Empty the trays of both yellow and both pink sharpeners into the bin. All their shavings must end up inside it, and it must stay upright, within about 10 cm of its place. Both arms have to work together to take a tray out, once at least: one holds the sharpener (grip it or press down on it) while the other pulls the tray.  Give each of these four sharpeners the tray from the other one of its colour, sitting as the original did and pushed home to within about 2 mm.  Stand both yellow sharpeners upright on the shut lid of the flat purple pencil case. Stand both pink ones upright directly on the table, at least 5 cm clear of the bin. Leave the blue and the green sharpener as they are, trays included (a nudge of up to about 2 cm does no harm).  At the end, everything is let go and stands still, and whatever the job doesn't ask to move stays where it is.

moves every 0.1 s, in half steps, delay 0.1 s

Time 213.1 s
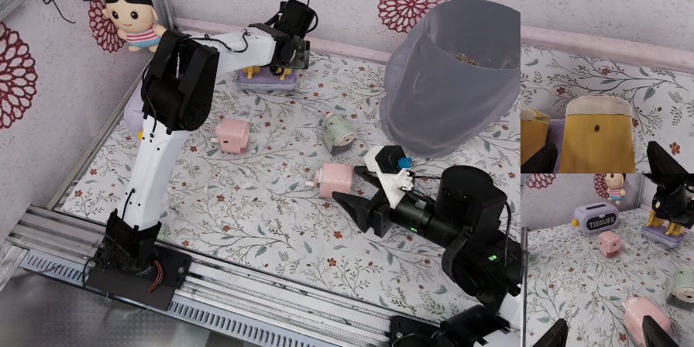C558 R533626325430533563567501574065 L512649436507565576600499491074

L492400494
L480372470
L461368441
L434382393
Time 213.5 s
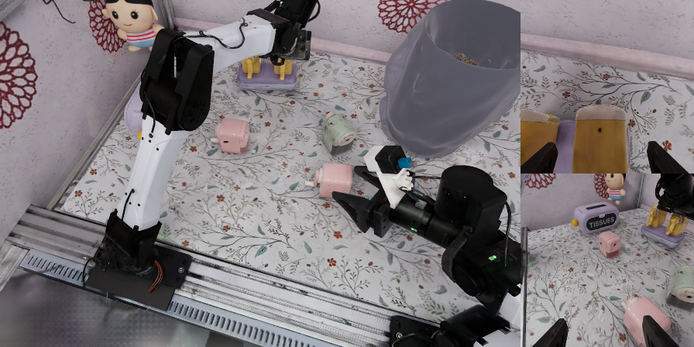C558 R533626325430533563567501574065 L511641435507566575600500491074

L420388368
L421400365
L433410378
L454434412
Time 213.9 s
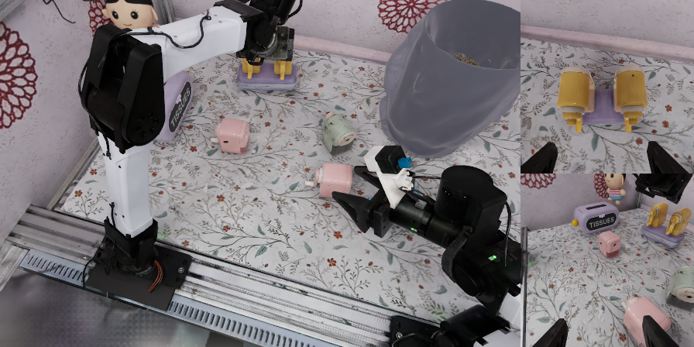C558 R533626325430533563567501574065 L498627417506567574600501490074

L466458435
L478476463
L484486476
L488484483
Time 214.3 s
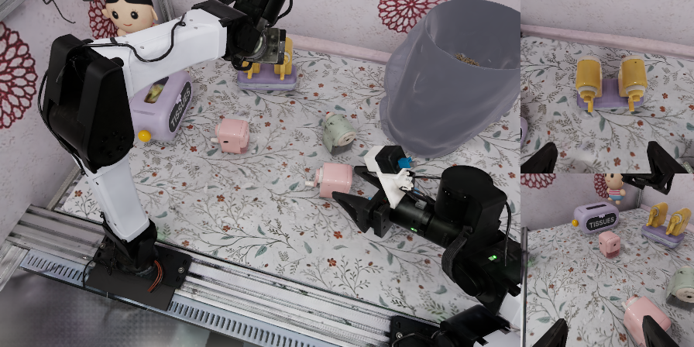C558 R533626325430533563567501574065 L494622408507566575599501490074

L491480486
L491478486
L491478486
L492478488
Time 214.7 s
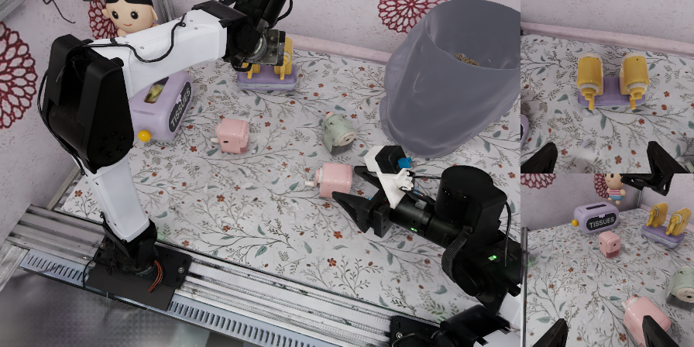C558 R533626325430533563567501574065 L494622408507567574600501490074

L493482492
L495492497
hold
L500506500
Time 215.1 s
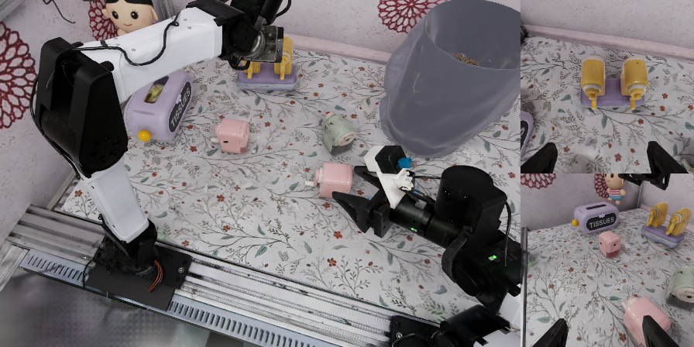C558 R533626325430533563567501574065 L493619406506565575600500492074

L502504501
L502504501
L502504501
L502504501
hold
L502504501
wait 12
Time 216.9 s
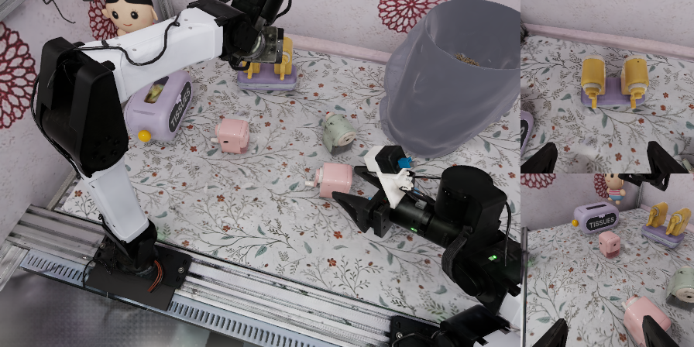C558 R533626325430533563567501574065 L493619406506566575600500492074

done
